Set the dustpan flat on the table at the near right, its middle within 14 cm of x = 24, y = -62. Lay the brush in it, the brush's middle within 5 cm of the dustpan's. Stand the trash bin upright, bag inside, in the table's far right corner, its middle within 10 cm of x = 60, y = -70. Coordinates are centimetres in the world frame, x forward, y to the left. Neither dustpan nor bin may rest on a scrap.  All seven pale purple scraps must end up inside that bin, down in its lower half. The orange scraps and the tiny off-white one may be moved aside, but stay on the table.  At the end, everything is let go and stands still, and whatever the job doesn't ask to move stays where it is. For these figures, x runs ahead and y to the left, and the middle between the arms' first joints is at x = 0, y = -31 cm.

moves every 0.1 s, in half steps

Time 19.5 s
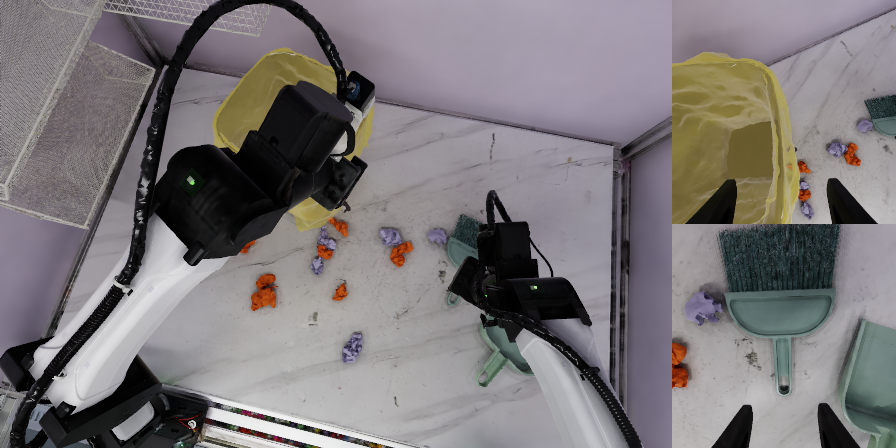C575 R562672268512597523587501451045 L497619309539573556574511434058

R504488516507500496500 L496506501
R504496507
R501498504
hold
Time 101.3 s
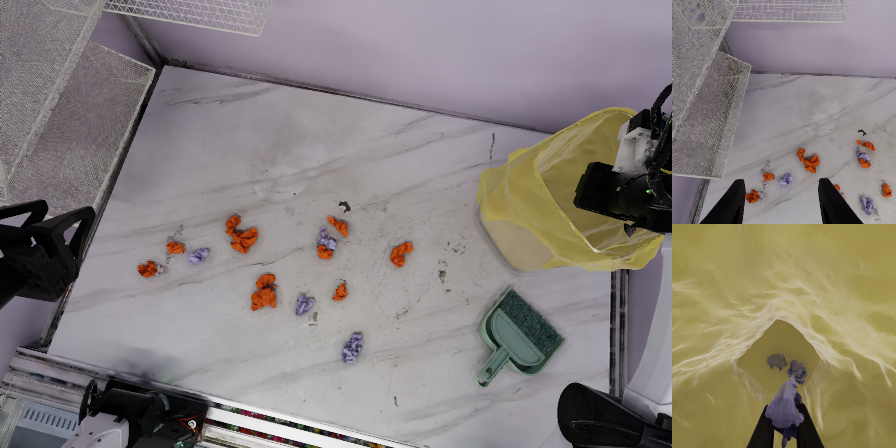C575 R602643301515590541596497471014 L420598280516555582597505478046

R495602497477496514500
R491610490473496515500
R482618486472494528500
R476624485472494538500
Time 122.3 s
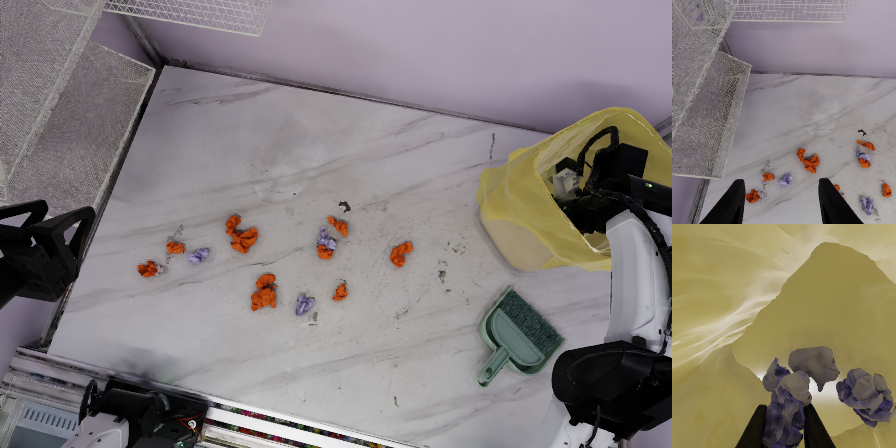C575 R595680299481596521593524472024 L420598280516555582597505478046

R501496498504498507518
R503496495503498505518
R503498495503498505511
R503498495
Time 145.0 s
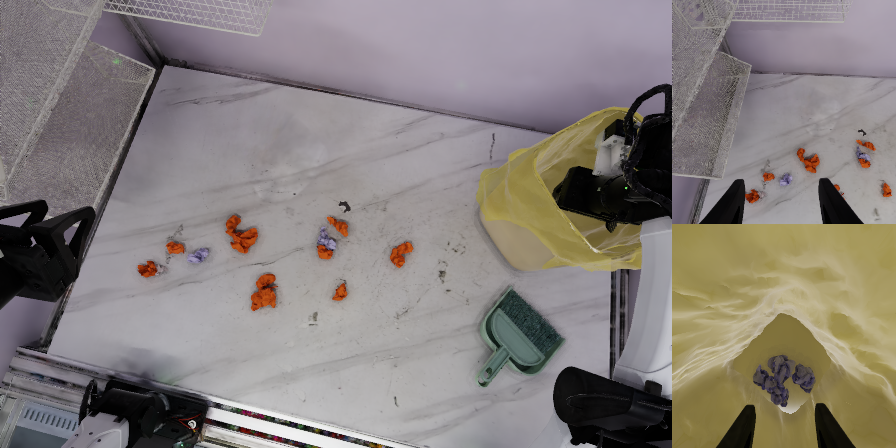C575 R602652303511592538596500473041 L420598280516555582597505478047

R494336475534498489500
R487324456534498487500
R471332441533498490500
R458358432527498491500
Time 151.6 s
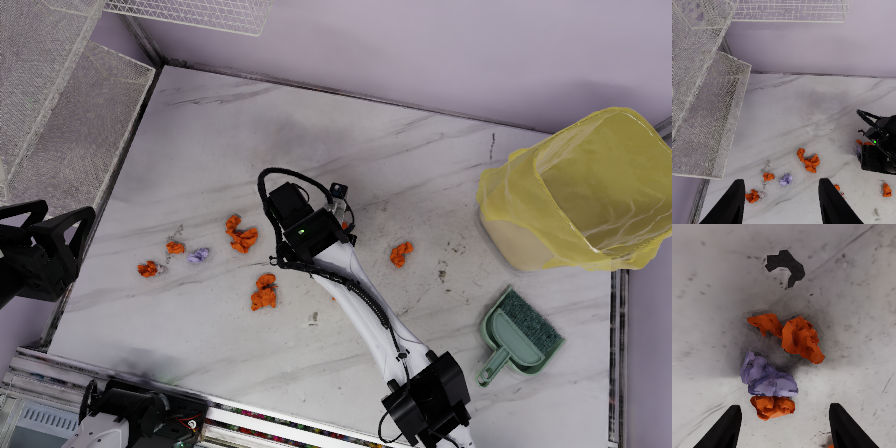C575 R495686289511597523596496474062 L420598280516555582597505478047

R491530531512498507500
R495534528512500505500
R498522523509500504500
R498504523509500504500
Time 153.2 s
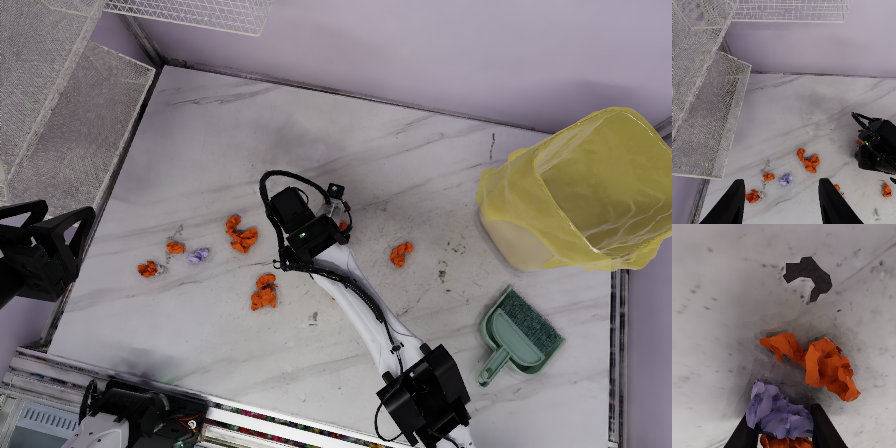C575 R493692292508596528597499474033 L420598280516555582597505478047

R500496502500500500491
R502498501500500500491
R502500500498500500491
R504502499498500500495
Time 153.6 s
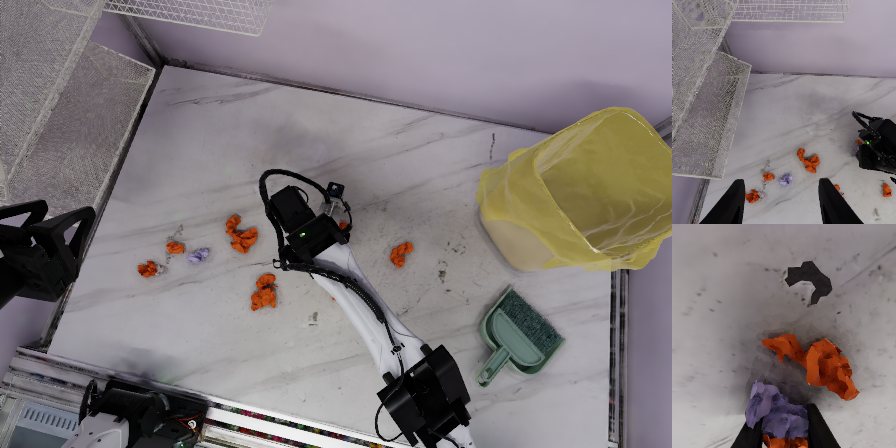C575 R493691292508596528597499475028 L420598280516555582597505478047

R502502500500500500495
R499470494500500500495
R495438489500500500506
R494408485
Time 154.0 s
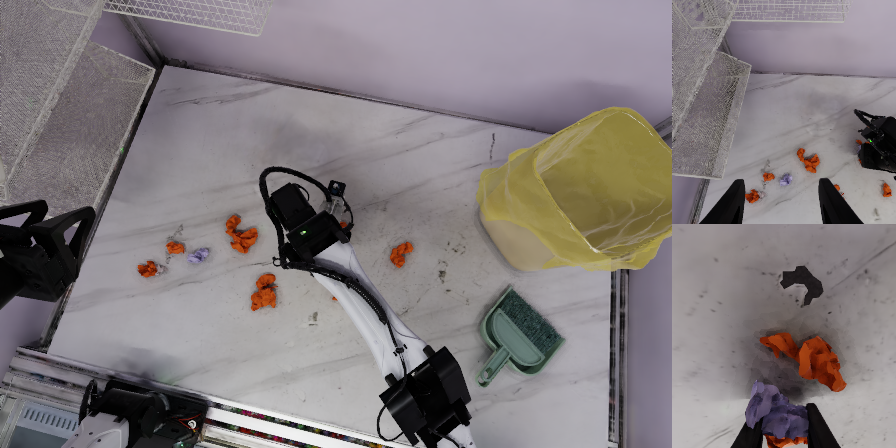C575 R493687292508596528597499474028 L420598280516555582597505478047

R492390483
R497422480
R503458479
R504498474490500494500
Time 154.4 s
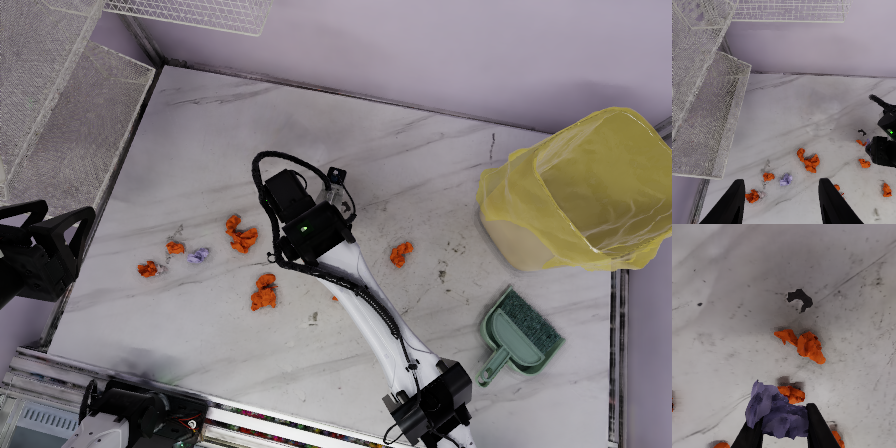C575 R493675292507595530597501474028 L420598280516555582597505478047

R501504479493500496500
R497502486
R493504489
R494502491
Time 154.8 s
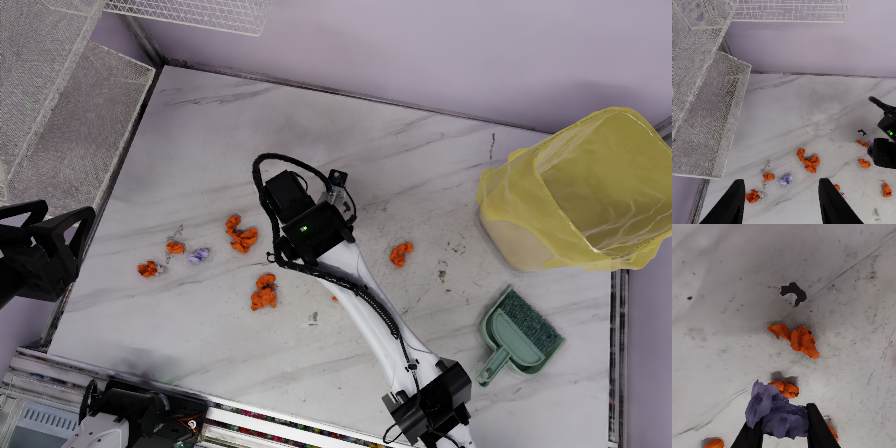C575 R494675291508596528597500474028 L420598280516555582597505478047

R494504491
R497502495
hold
R500496502
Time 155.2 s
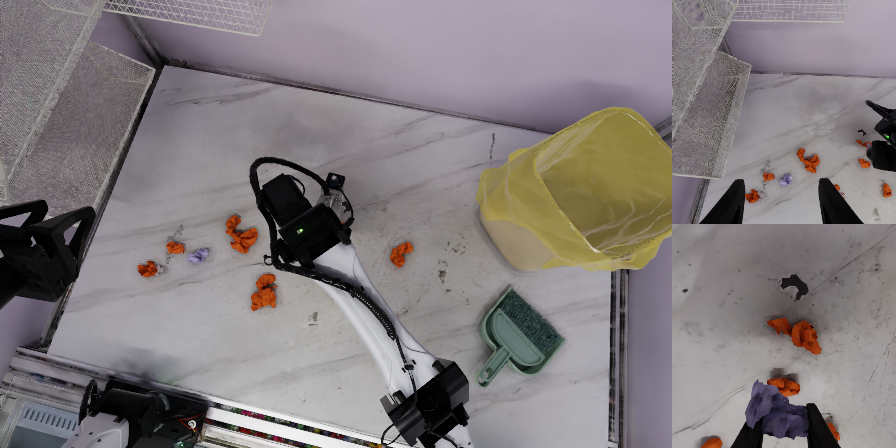C575 R493676290509596527597499474028 L420598280516555582597505478047

R500494502
R500494502
R499492504
R499488504
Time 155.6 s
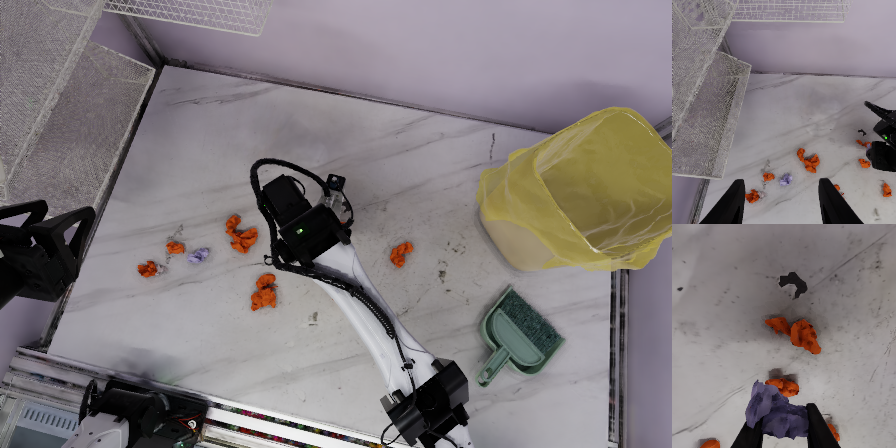C575 R493677290509596526597498474028 L420598280516555582597505478047

R499488504
R499488504
R536460505509500502500
R575430504514500499500
R604402503518500500500
R619380522527500500500
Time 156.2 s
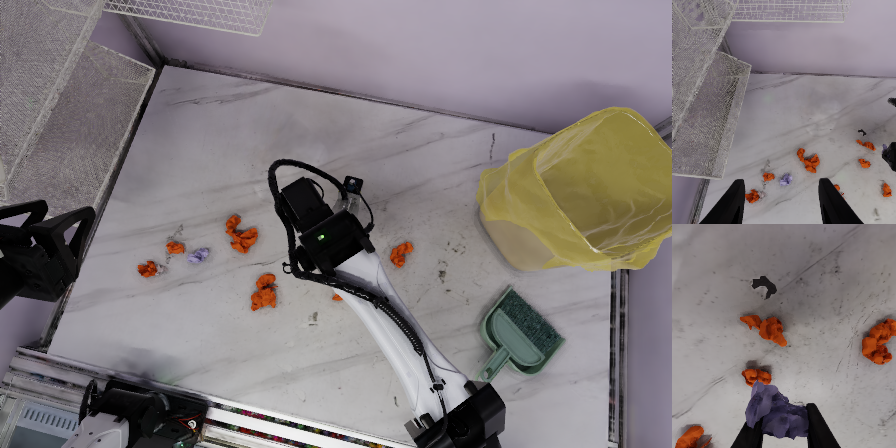C575 R503668287510595529596499473028 L420598280516555582597505478047

R622386525529500499500
R620406518523498494500
R616420512521496493500
R614420511518494491500
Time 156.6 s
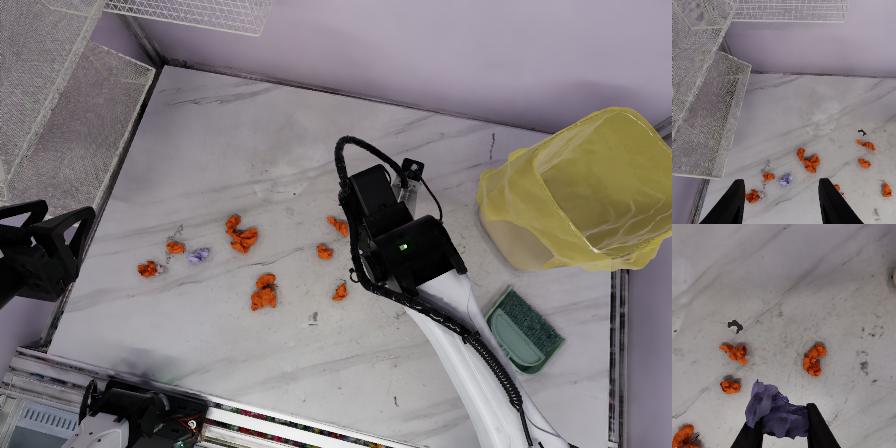C575 R523651289511591541596502471028 L420598280516555582597505478047

R616416510520494491500
R616410512521494493500
R617412508520494491500
R615414508518492491500
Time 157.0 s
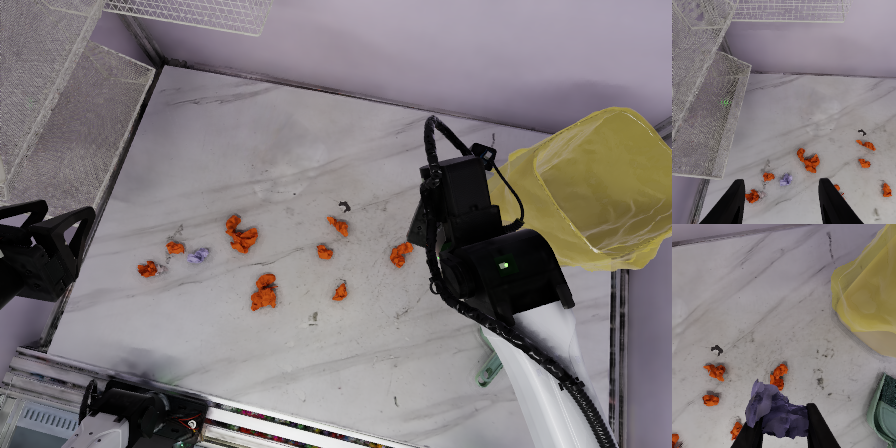C575 R542636289514585550595503469028 L420598280516555582597505478047

R613418507517492492500
R611418508517490494500
R595424509517490496500
R581426509517488496500
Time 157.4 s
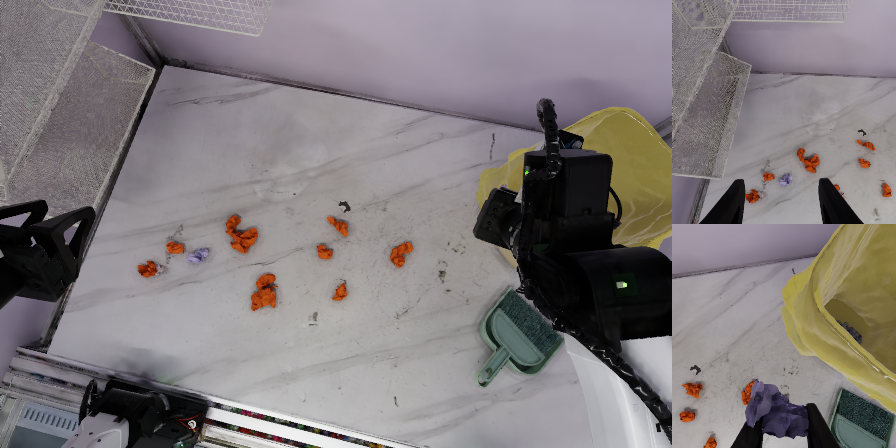C575 R561626289518581556595501468028 L420598280516555582597505478047

R549442508514488499500
R549450508512488499500
R558456508510490500500
R574460506508492498500
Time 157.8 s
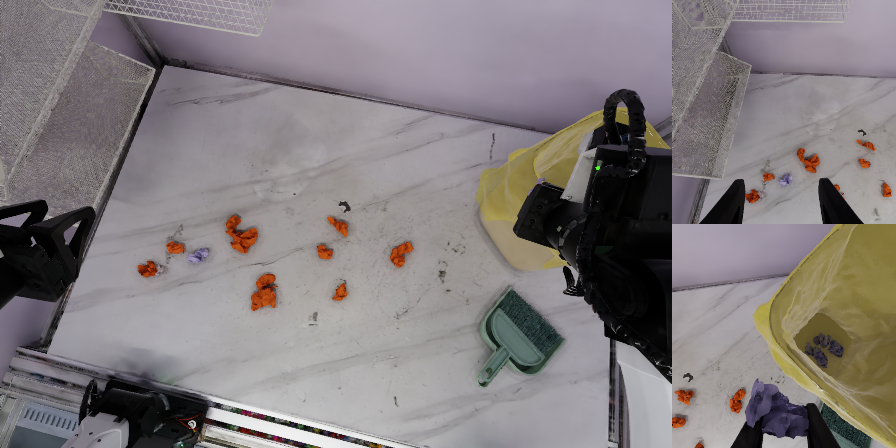C575 R572620289518579559595501469028 L420598280516555582597505478047

R582460506506492499500
R579472509504490499500
R580488513500488498500
R578516522496488499500
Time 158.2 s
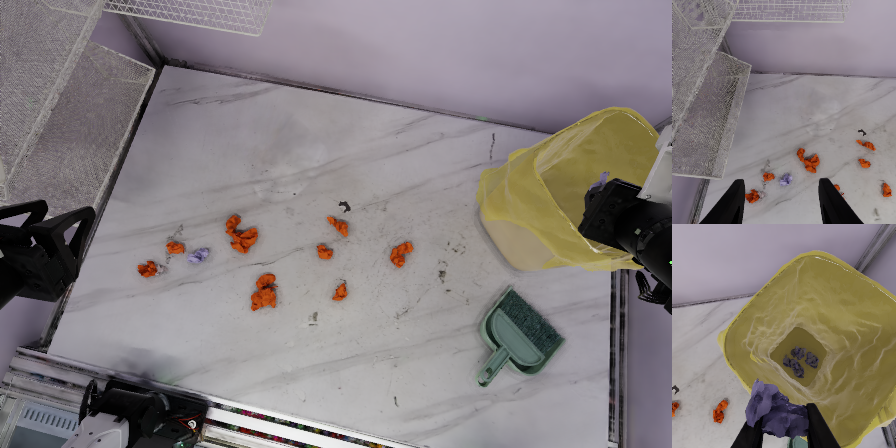C575 R587612287521576562595500468028 L420598280516555582597505478047

R577532528494488500500
R567550539490488502500
R559558547491488504500
R539570556491488504500
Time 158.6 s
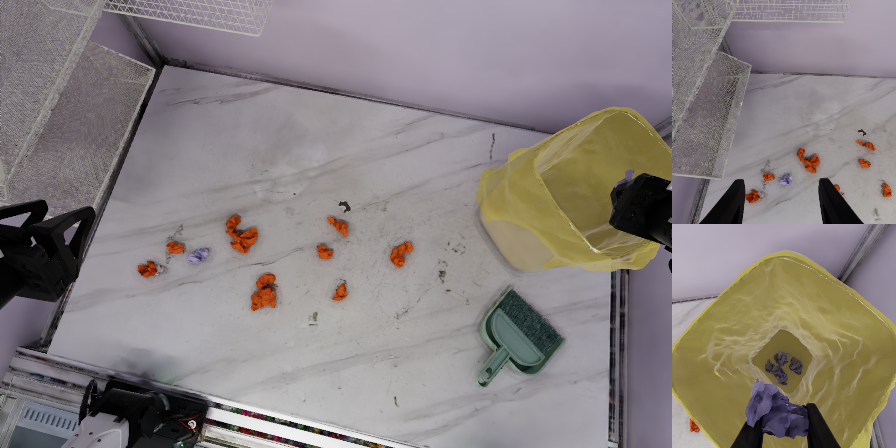C575 R598619291520579558595499468028 L420598280516555582597505478047

R525582558489490507500
R515584562489490507500
R516582566493492506500
R515582560493494506500
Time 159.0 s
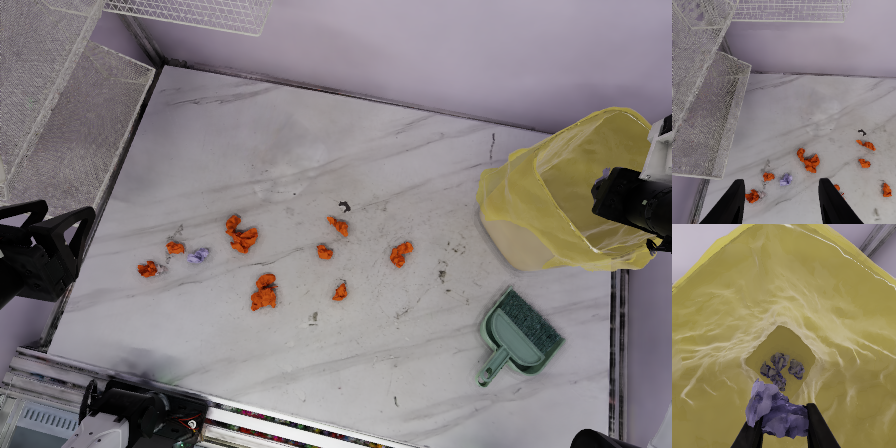C575 R601632297517584551595499470028 L420598280516555582597505478047

R511586553491494506500
R508588539488494509500
R502592526484494510500
R497596511480494511500
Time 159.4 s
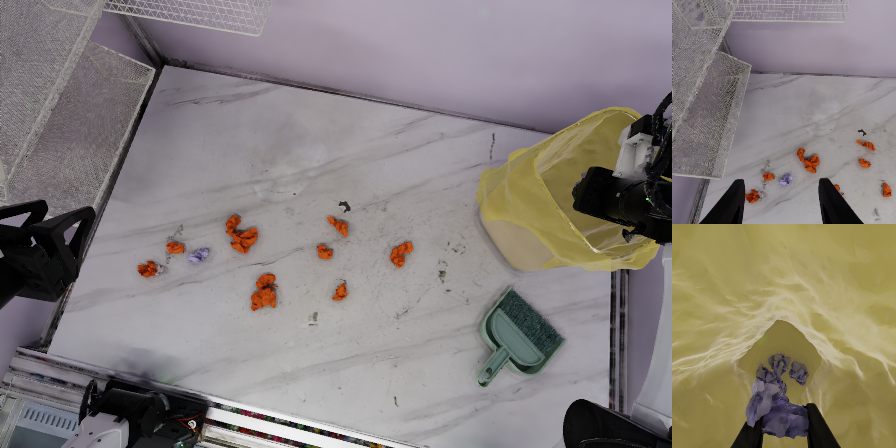C575 R602644301515589544595499470028 L420598280516555582597505478047

R494600500476494512500
R495608489469496510500
R497622480460496506500
R504628474455498501500
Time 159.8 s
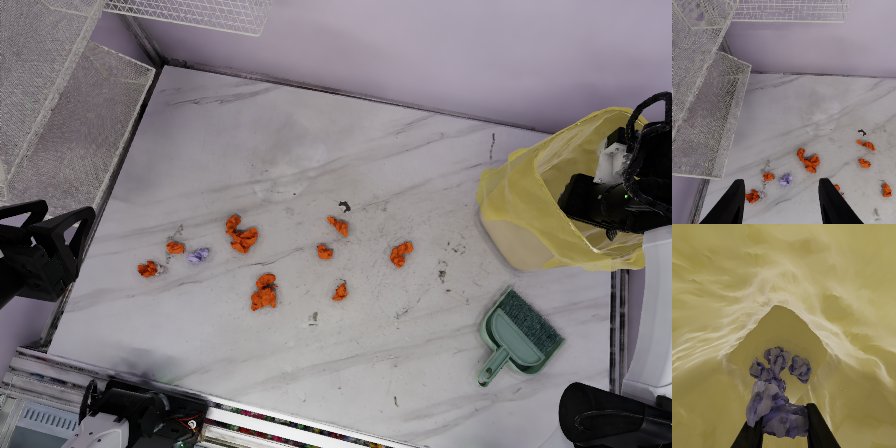C575 R602656299512594532595498470028 L420598280516555582597505478047

R508618473456498497500
R507584480466498494500
R505562486476496494500
R502552493482496494500
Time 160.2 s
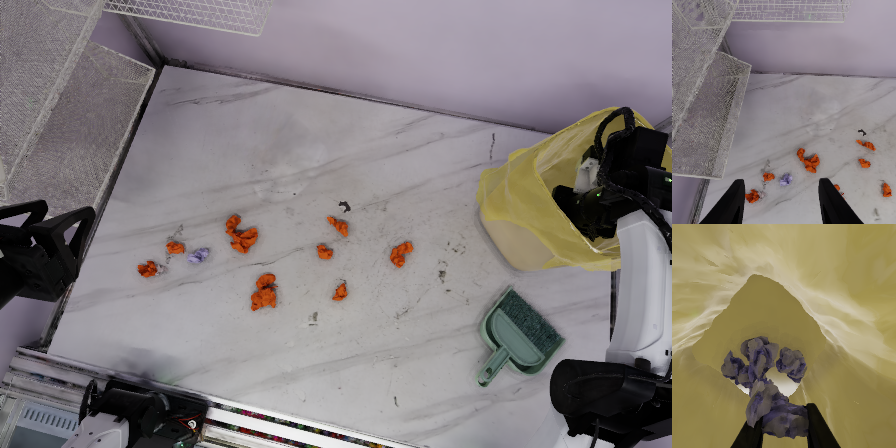C575 R604667297516597518595490470028 L420598280516555582597505478047

R503554495484496494500
R501554496485496498500
R499558496485496498500
R499556496485496499500
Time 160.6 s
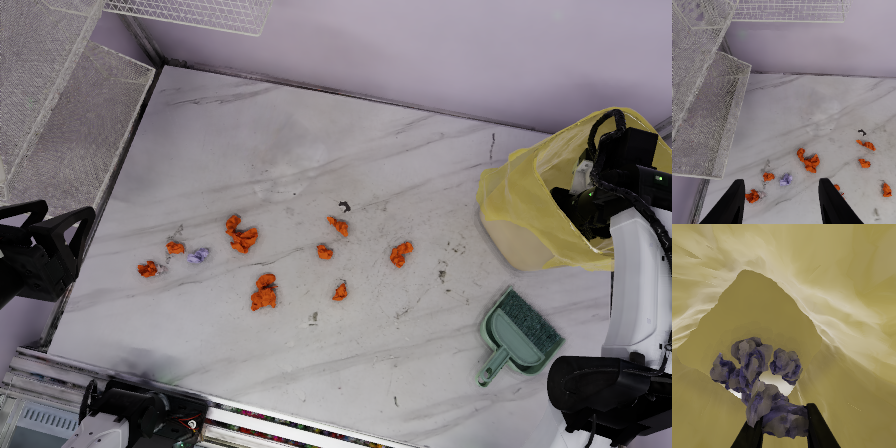C575 R605670296519597514594486470028 L420598280516555582597505478047

R499558496485496499500
R497560497485496499500
R497560497485496499500
R497558497485496499500
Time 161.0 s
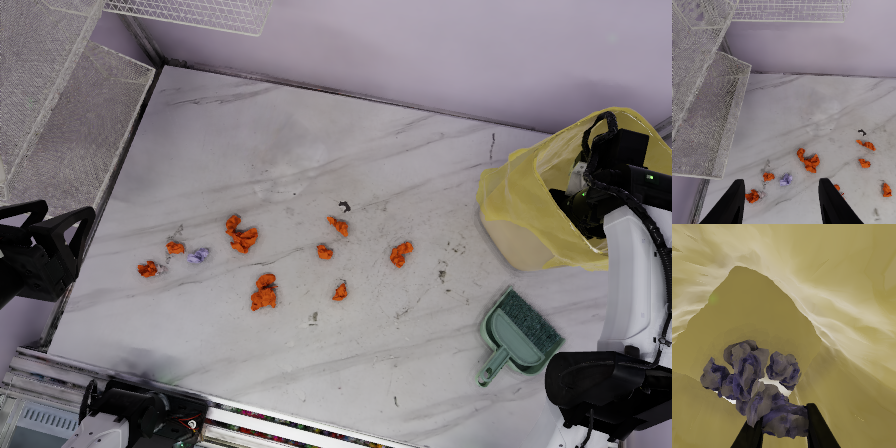C575 R606673296521597512594483470028 L420598280516555582597505478047

R497556495486498501500
R497550495488498503500
R495542497490498502500
R495538497490496502515
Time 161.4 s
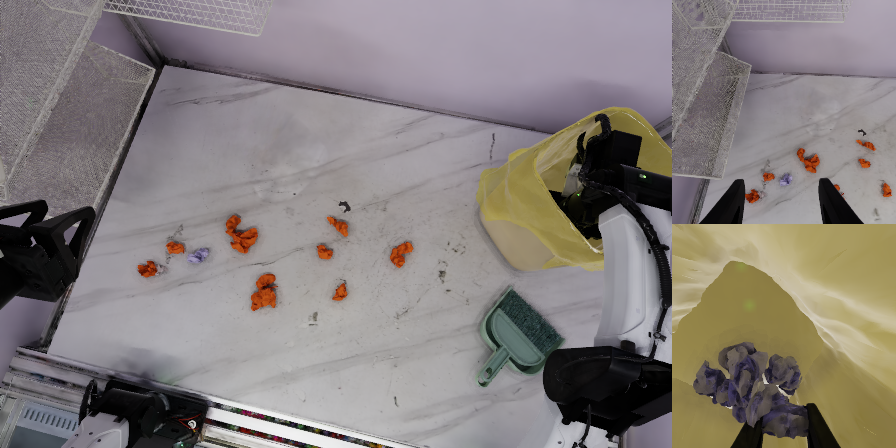C575 R606675296521597510594482471030 L420598280516555582597505478047

R495536497490496502515
R493538498490496502510
R493532498493498504500
R496516499
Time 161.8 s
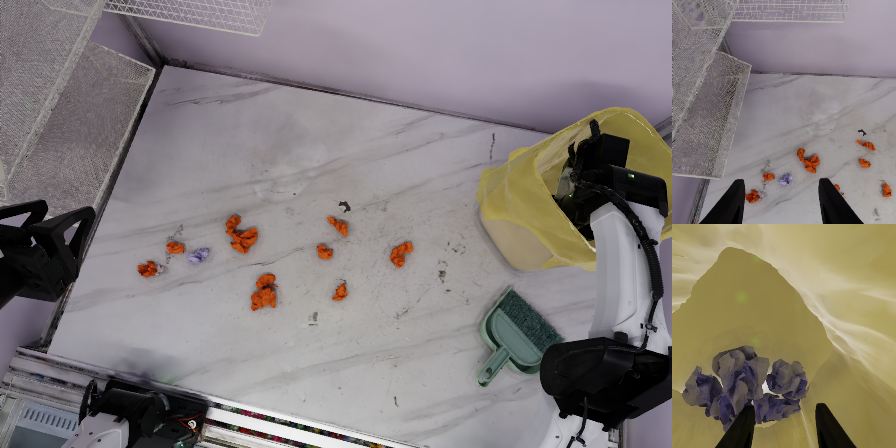C575 R606679296520598506594482472042 L420598280516555582597505478047

hold
R498496500
R498496500
R498496500
hold
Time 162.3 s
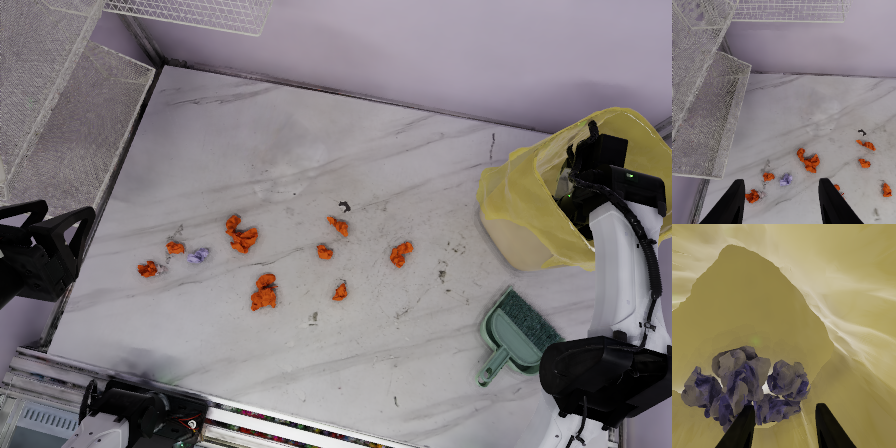C575 R605680296520598506594482472042 L420598280516555582597505478047

hold
hold
hold
hold
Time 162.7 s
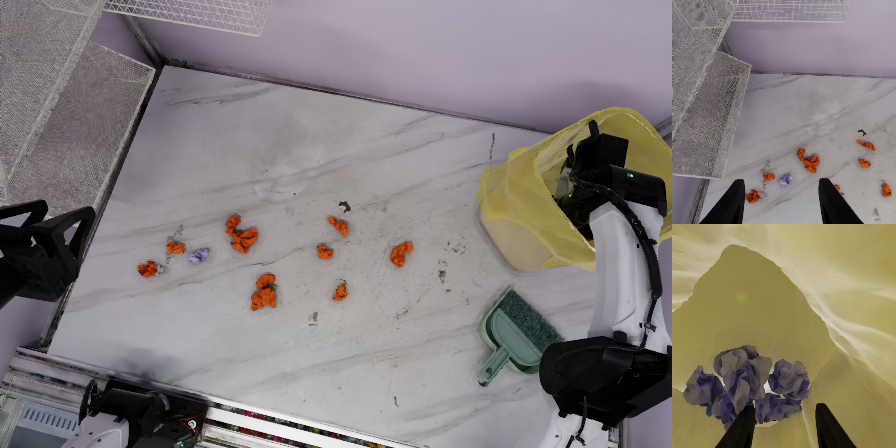C575 R605679296520598506595483472042 L420598280516555582597505478047

hold
R495464503509498504500
R487430505517496510500
R483398515531496515500
R483366525545496516500
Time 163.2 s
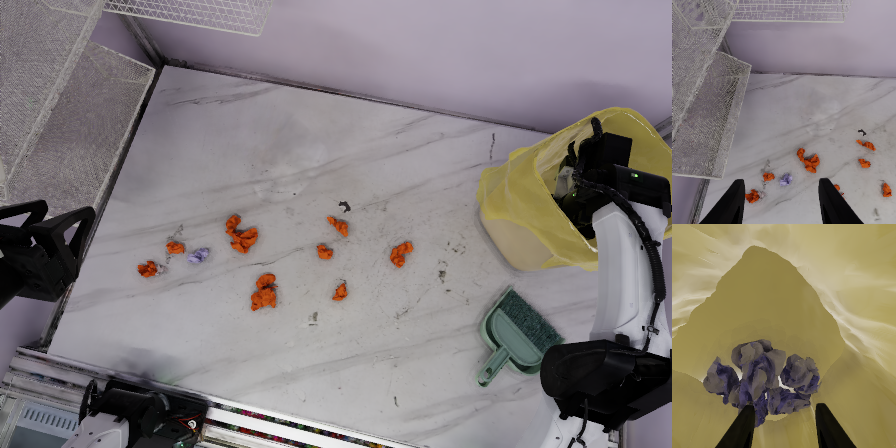C575 R602676297514598511596489474042 L420598280516555582597505478047

R488340534556496511500
R497336538559498506500
R506342533557498498500
R510348533554500493500
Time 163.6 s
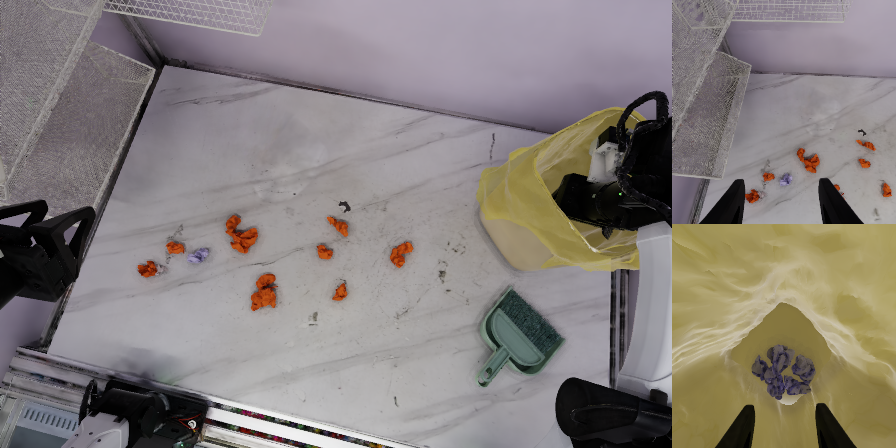C575 R601653301511592536596499474042 L420598280516555582597505478047

R506348507545500491500
R501340481541502490500
R491334457537502491500
R485332440534502489500
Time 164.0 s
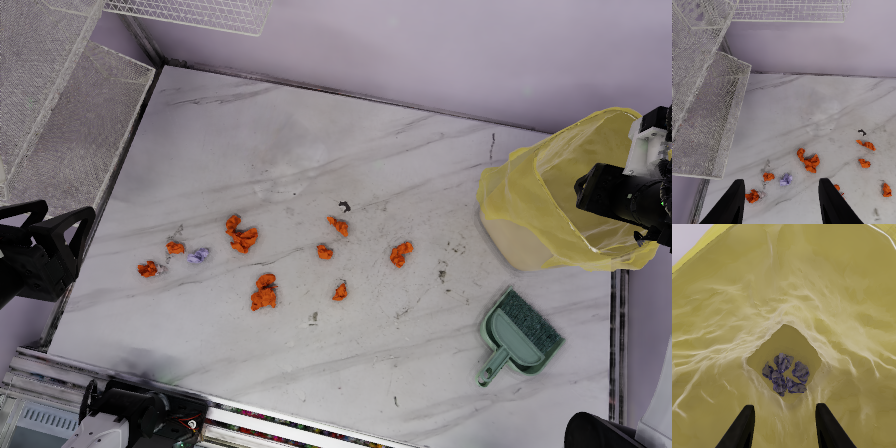C575 R599631298515584552597499474042 L420598280516555582597505478047

R465368441527498493500
R448408449519496495500
R453452466512496499500
R438478482508492500500
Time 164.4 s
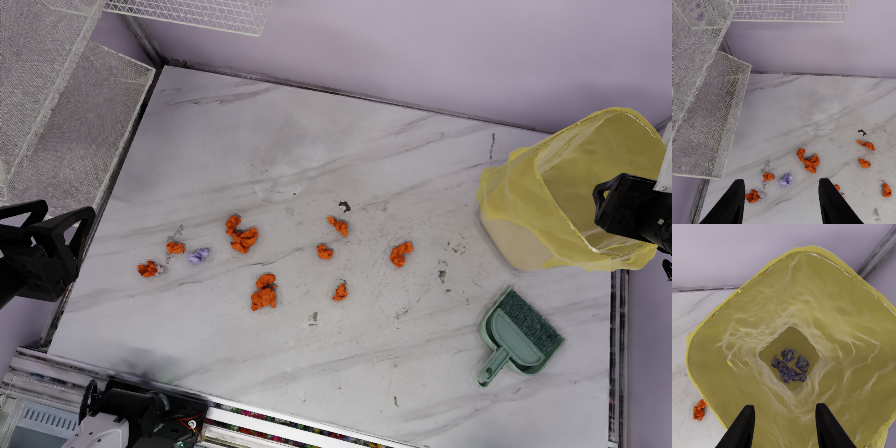C575 R592618290515579559597499477042 L420598280516555582597505478047

R432486490508492500500
R422486493510492500500
R419476497514492499500
R421474499518494498505
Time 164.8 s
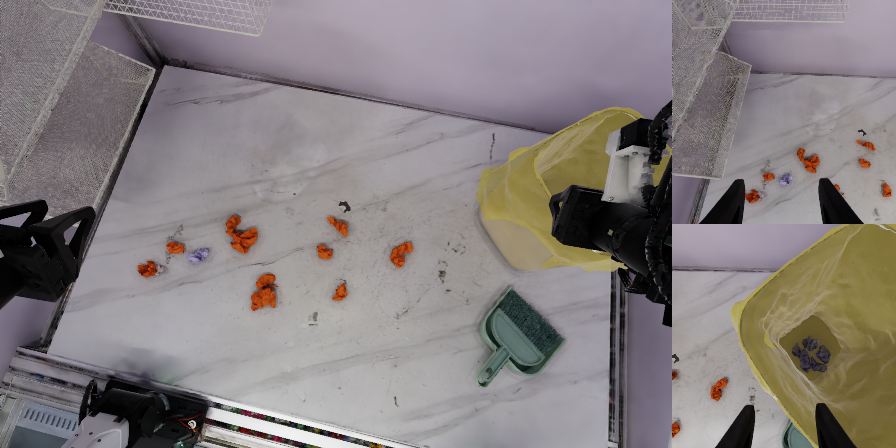C575 R578620288508581557599500486043 L420598280516555582597505478047

R426478500518494500505
R426486500518494500500
R426488502518494500500
R427492504518496500500
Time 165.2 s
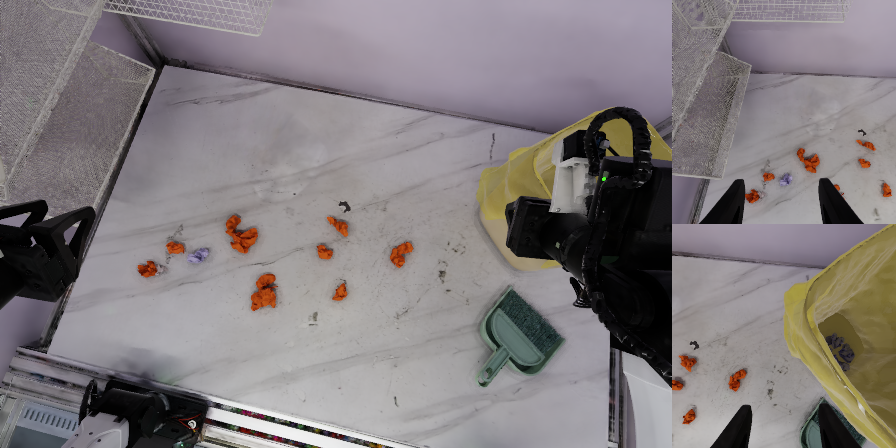C575 R564623286504581558600500494046 L420598280516555582597505478047

R427494506519496501500
R430498507519496501500
R430500507519496501500
R430500507519496501500
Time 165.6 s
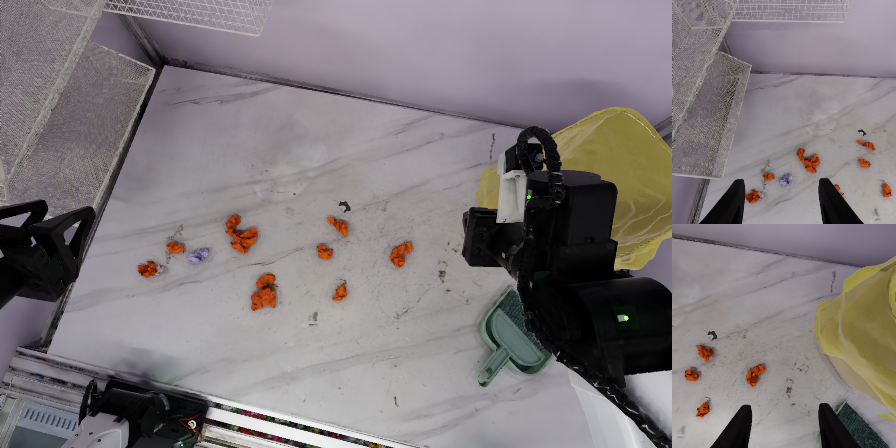C575 R550628285499581558600500502046 L420598280516555582597505478047

R430500507519496503500
R430500507521496503505
R430500507521496503505
R428500508522494505500
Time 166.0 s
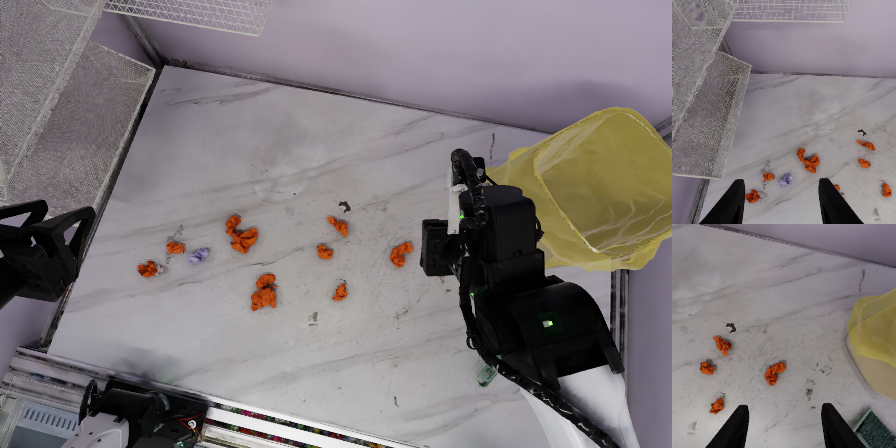C575 R537634284495581559600499509051 L420598280516555582597505478047

R426498510520496505500
R428498510520496505500
R426500510520496505500
R426510510518496506500
